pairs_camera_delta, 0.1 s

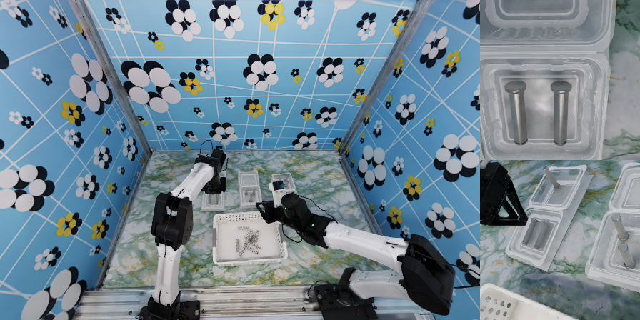R 85 177 789, -61 -15 77, 78 -1 62, 30. L -112 149 921, -1 55 84, 100 2 0, 23. Camera 878, 1 -66 -75

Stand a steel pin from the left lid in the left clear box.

R: position x=+0 y=+0 z=+0 grip=+1 | L: position x=+1 y=+8 z=+20 rotation rx=-0.1 ry=+0.1 rz=+0.2 grip=+1
